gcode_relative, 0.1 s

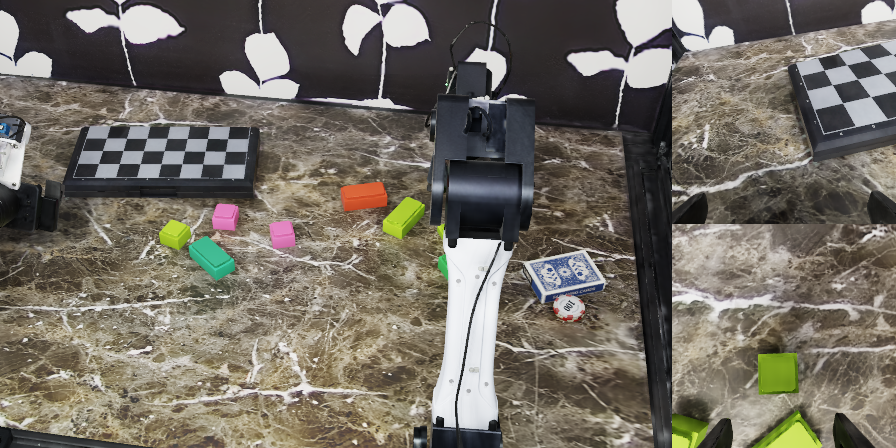R 499 -290 60, 55 -8 -83, -13 -99 0, 59. L 387 325 72, 90 5 -42, -1 -99 -14, 93. Camera -565 -276 937, 73 12 -67, 16 -99 0

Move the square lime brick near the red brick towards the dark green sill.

T1 G91 G1 X4.5 Y-1.2 Z-6.7 A0.1 B0.1 C-0.1 S55.5
